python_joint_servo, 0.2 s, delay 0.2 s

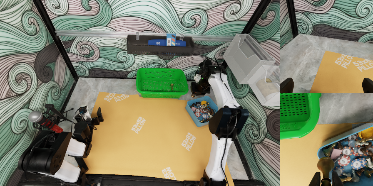R joints -2 129 132 -80 0 3, 481 -314 158, 22 0 -97, -6 -100 -2, 17. L joints -3 92 9 75 -11 -6, 358 317 120, 98 14 -12, 15 -99 8, 94. Camera -58 18 814, 63 2 -78, 4 -100 1
right.servo_j([-0.028, 2.250, 2.301, -1.396, -0.007, 0.054])
right.gripper.move(0.017)
left.servo_j([-0.051, 1.597, 0.163, 1.317, -0.192, -0.099])
left.gripper.move(0.094)

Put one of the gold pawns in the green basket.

right.servo_j([0.064, 2.350, 2.469, -1.297, -0.004, 0.137])
right.gripper.move(0.000)
